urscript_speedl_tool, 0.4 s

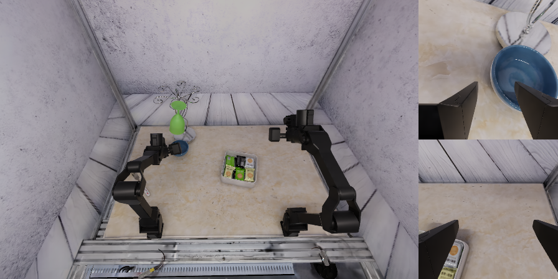R 353 607 571, -2 66 75, 100 0 2, 86. L -239 803 621, 6 70 71, 97 -21 13, 42. Camera 878, 0 75 66, 100 0 0

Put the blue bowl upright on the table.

speedl(in_tool([0.000, 0.000, 0.000, 0.00, 0.00, 0.00]), a=5) # right
rq_move(0) # right
speedl(in_tool([-0.001, 0.001, 0.015, 0.01, 0.00, 0.01]), a=5) # left
rq_move(131) # left
